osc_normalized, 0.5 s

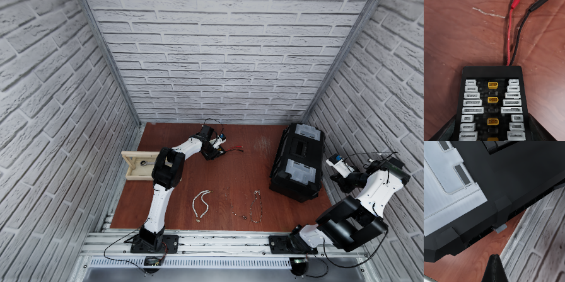R 228 -482 207, 50 13 -86, 53 -82 19, 0. L 488 37 35, 33 -42 -84, -83 -55 -6, 68. Camera -119 65 891, 63 -1 -78, 0 -100 1

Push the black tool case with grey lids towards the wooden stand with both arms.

[-0.002, 0.016, -0.285, -0.002, 0.013, 0.015, 1.00, -0.340, 0.173, 0.000, 0.215, 0.123, -0.142, -0.41]
